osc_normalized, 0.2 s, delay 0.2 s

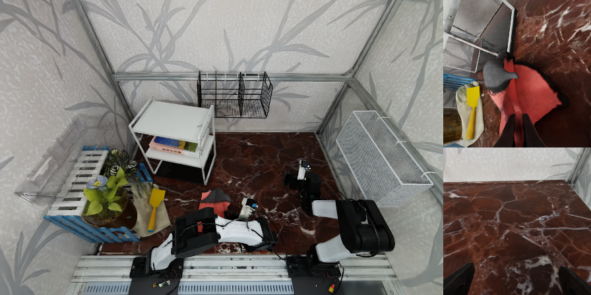R 385 -320 80, 89 -8 -44, -9 -100 0, 91. L 186 27 92, 77 41 -49, -9 -69 -72, 9. Camera -121 58 896, 64 -1 -77, -1 -100 0

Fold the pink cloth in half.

[0.000, 0.000, 0.000, 0.000, 0.000, 0.000, -1.00, -0.004, -0.033, -0.028, 0.011, 0.002, 0.004, 1.00]
